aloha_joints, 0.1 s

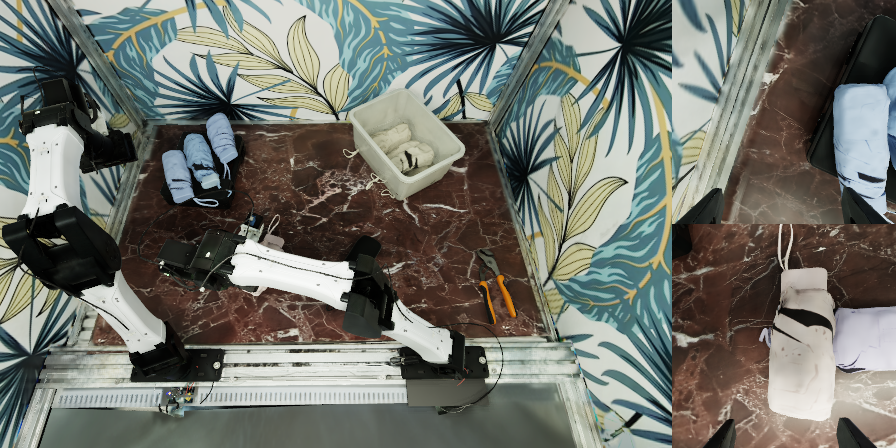R joints 76 136 137 -84 26 95, 188 146 147, 43 1 -90, -32 -93 -16, 60. L joints 20 111 110 -64 1 0, 440 462 201, 40 15 -91, 34 -94 0, 71. Camera -98 -43 881, 47 -2 -88, -1 -100 1
[0.346, 1.932, 1.924, -1.111, 0.011, -0.004, 0.75, 1.322, 2.368, 2.386, -1.462, 0.445, 1.655, 0.64]

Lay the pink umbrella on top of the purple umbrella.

[0.346, 1.932, 1.924, -1.111, 0.011, -0.004, 0.77, 1.322, 2.376, 2.393, -1.461, 0.444, 1.652, 0.64]
